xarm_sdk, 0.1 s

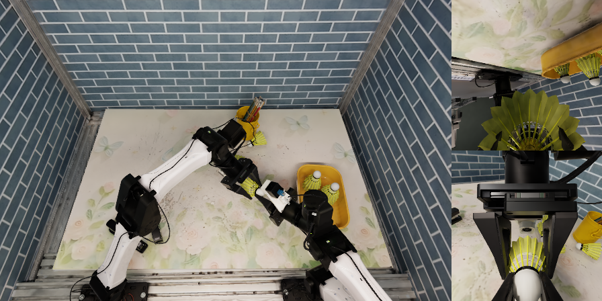R 239 -144 198, 67 68 -30, 74 -64 21, 25. L 265 -122 176, -38 -65 -66, 75 -64 19, 49. Camera -107 -22 926, 57 -2 -82, -2 -100 1
right.set_servo_cartesian([239.3, -143.8, 197.6, 145.4, -68.4, 82.1])
right.set_gripper_position(228)
left.set_servo_cartesian([264.7, -122.0, 176.0, 164.0, 46.6, 37.7])
left.set_gripper_position(453)

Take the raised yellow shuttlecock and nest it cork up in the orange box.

right.set_gripper_position(162)
left.set_servo_cartesian([264.7, -121.9, 176.0, 164.0, 46.6, 37.7])
left.set_gripper_position(435)
